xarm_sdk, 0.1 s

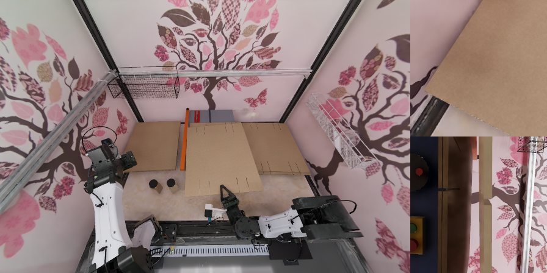R 152 -15 175, 95 32 -1, -1 5 100, 4. L 268 455 247, 67 35 -66, 46 -89 0, 75. Camera -58 63 800, 64 0 -77, -2 -100 -1
right.set_servo_cartesian([152.1, -15.2, 175.3, 90.5, 2.8, 109.0])
right.set_gripper_position(37)
left.set_servo_cartesian([268.5, 454.5, 247.5, -179.8, -48.8, 27.5])
left.set_gripper_position(697)

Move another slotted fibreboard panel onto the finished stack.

right.set_servo_cartesian([152.2, -15.2, 176.6, 90.1, 1.6, 108.9])
right.set_gripper_position(0)
left.set_servo_cartesian([268.6, 454.5, 247.3, -179.9, -48.8, 27.5])
left.set_gripper_position(698)
